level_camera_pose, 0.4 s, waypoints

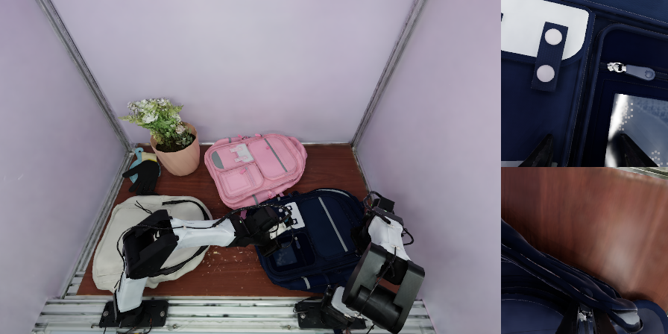R 375 819 305, 17 99 2, 20 -1 -98, 10. L 76 830 350, 52 82 23, 39 1 -92, 57. Camera 876, -1 77 64, 100 1 0
R594705326517599502520499402010 L519708337552582523539501408057

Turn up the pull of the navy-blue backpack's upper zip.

R592703326549587509519499402000 L516714335548586518538499407056
